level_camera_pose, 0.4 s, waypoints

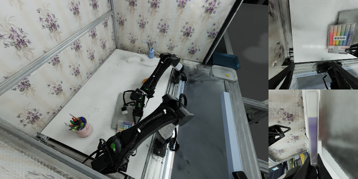R 10 713 306, -19 48 -85, 12 88 47, 16. L -52 640 129, -1 98 22, 23 -21 95, 94. Camera 770, 0 77 64, 100 0 0
R502678327481548415512588547016 L487660282499598522523479595094

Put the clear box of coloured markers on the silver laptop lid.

R503675345479538410507593537002
